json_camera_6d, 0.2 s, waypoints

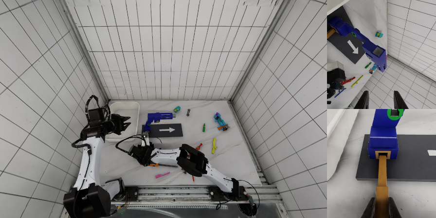R -116 231 932, -5 -32 95, 100 -4 4, 15. L -199 65 752, 57 -17 81, 5 -97 -24, 27. Camera 893, 0 -65 -76
{"right": {"position": [-0.116, 0.231, 0.932], "rotation": [-0.023, -0.947, -0.320, 0.999, -0.036, 0.037], "gripper": 0.015}, "left": {"position": [-0.199, 0.065, 0.752], "rotation": [-0.823, -0.180, 0.539, 0.054, -0.969, -0.242], "gripper": 0.027}}

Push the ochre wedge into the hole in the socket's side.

{"right": {"position": [-0.117, 0.229, 0.934], "rotation": [-0.024, -0.949, -0.315, 0.998, -0.038, 0.040], "gripper": 0.000}, "left": {"position": [-0.199, 0.065, 0.752], "rotation": [-0.823, -0.180, 0.538, 0.055, -0.969, -0.240], "gripper": 0.027}}
